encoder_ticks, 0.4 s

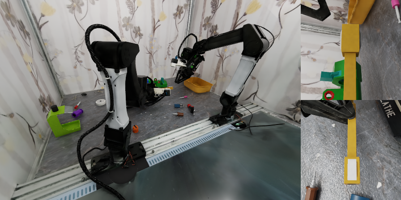R joints 12 82 65 -59 -42 -50, 251 -130 170, 1 69 -72, 93 -27 -25, 31. L joints -40 96 24 64 20 80, 267 -8 129, 46 -88 -15, -26 3 -96, 10. Camera -328 326 430, 80 -37 -48, -42 -91 0
2189,2987,2788,1372,1568,1474,31,1589,3140,2319,2772,2276,2957,10

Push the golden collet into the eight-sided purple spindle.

2190,2958,2680,1523,1510,1526,32,1589,3140,2319,2772,2276,2957,0
